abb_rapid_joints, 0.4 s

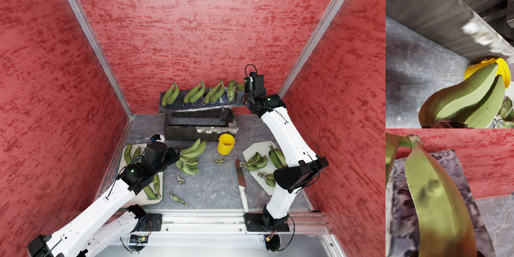R joints 17 109 125 -50 25 14, 511 -216 372, 84 -19 -50, -19 -98 5, 35. L joints -34 54 47 -26 -3 -56, 268 134 225, 71 -42 -57, 10 -74 67, 25. Camera -51 59 797, 63 -1 -77, 0 -100 1
T_ROB_R: MoveAbsJ [17.0,109.2,125.4,-50.0,24.9,13.9], vmax, fine, tool0;
T_ROB_R: g_MoveTo 35.2;
T_ROB_L: MoveAbsJ [-33.8,54.3,46.5,-26.4,-2.7,-56.4], vmax, fine, tool0;
T_ROB_L: g_MoveTo 24.7;

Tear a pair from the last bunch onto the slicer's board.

T_ROB_R: MoveAbsJ [16.1,111.3,124.5,-48.4,25.4,12.3], vmax, fine, tool0;
T_ROB_R: g_MoveTo 24.6;
T_ROB_L: MoveAbsJ [-34.0,54.2,47.2,-26.7,-2.8,-56.4], vmax, fine, tool0;
T_ROB_L: g_MoveTo 13.8;
